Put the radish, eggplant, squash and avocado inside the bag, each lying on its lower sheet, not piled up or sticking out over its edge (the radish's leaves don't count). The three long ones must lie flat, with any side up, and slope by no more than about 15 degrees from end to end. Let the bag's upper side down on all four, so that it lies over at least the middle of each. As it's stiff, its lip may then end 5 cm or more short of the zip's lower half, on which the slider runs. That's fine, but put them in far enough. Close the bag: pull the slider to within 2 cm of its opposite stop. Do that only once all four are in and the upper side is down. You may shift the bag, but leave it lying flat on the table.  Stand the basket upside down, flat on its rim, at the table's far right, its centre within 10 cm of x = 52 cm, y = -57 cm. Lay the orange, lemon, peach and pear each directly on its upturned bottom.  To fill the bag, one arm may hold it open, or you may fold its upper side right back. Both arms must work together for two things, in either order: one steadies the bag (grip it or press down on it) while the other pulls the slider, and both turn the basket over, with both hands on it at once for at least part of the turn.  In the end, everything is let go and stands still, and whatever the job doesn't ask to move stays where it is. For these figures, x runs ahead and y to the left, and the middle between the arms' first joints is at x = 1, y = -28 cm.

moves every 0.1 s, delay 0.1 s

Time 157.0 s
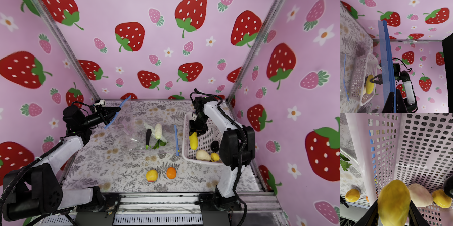C550 R537664340481596482598519499043 L438619357583504556501400506003

R504482483496500500500
R503483488
R502483491
R502484493
R501486496
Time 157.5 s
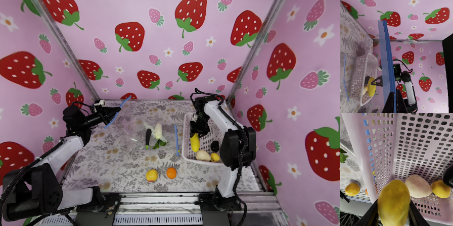C550 R538662336482595476598518498043 L438619357583504556501400506003

R500491498
R499497500
R499501501
R499502502
R499503502
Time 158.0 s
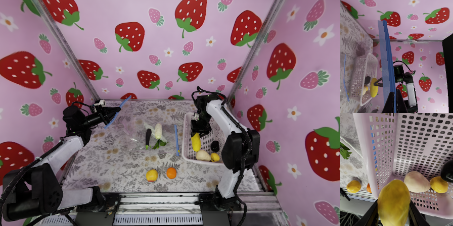C550 R538658334482596478598519498043 L438619357583504556501400506003

R498503501
R498503501
R498503501
R499503501
R499503501
R499503501
R485503506501500501500
R471503510502501502500
R460502515503501502500
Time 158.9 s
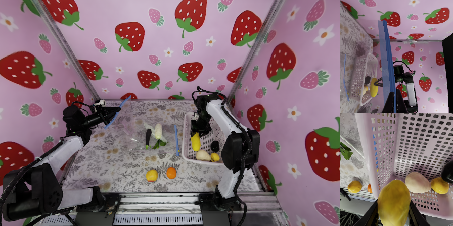C550 R537658335481596479598519498043 L438619357583504556501400506003

R452501516503502503500
R452501517503503503500
R454501516503504503500
R454503516503505502500
R454505516504504502500
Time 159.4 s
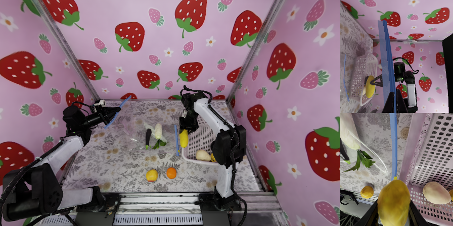C550 R520659341477596482597523500043 L438619357583504556501400506003

R453507516504504503500
R457515515500504501500
R460522515497505498500
R463527514495504496500
R472535507494504495500
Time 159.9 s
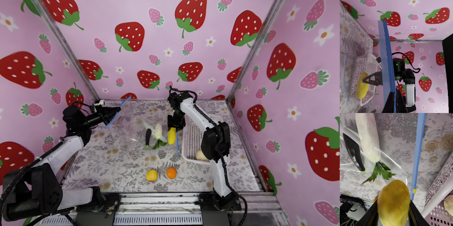C550 R504664348476596485597524498043 L438619357583504556501400506003

R481539501494503495500
R487541500495503496500
R491544502498502498500
R494549501
R495549500
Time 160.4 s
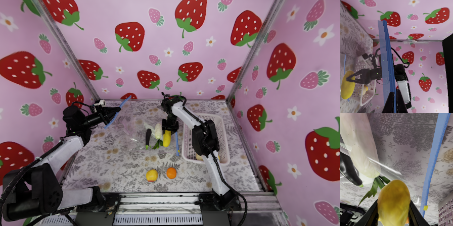C550 R498678349479595478598520494043 L438619357583504556501400506003

R493540503
R492533504
R493522503
R494515501
R495511500501500499516
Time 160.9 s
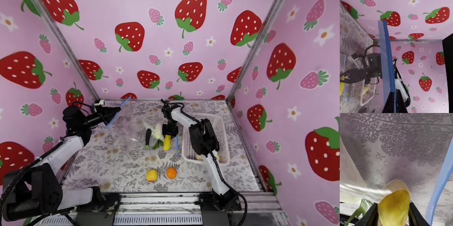C550 R497690349479595478598520493043 L438618357583504556501400505003

R496511499500500499516
R497510498500500498511
R498510497
R501486499
R504463501
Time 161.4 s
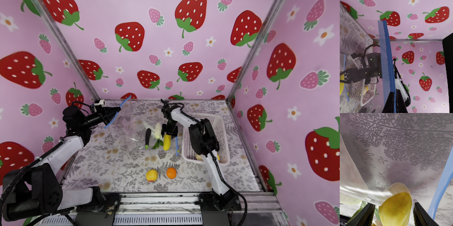C550 R497691350478595480598521494058 L438618357583503556501400505003

R506443501
R509434498501498498500
R515446490502491498500
R519458485505484497500
R524464485509479498500
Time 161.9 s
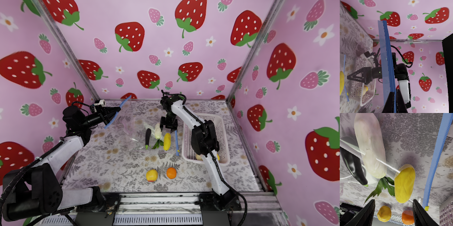C550 R496673352477596481597523498058 L438618357583503556501400505003

R526460489513476500500
R532460491514475501500
R537464494514474501500
R545474495511473498500
R549481495509472496500
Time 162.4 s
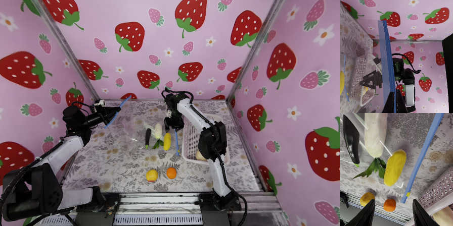C550 R505664347481597485594522526058 L437618357583504556501400505003

R551486493507472494500
R553488490505473493500
R545488491505477494500
R545487491505478495500
R547488490504477495500
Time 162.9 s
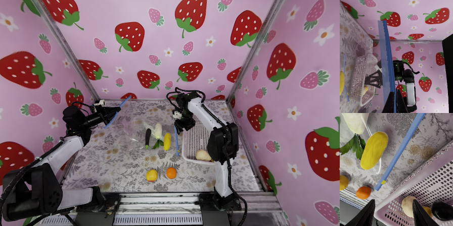C550 R522662346490598484583517553058 L437619357583504556501400505003

R543489491504479495500
R545489491504479494500
R547490489504477494500
R542490490503479494500
R545489491504479494500
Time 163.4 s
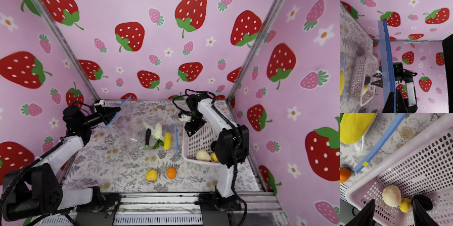C550 R537662343498599484569513571058 L437619357583504556501400506003

R546490492504477494500
R541492491503480494500
R544492492504477494500
R545494492504475493500
R548497491504474493516
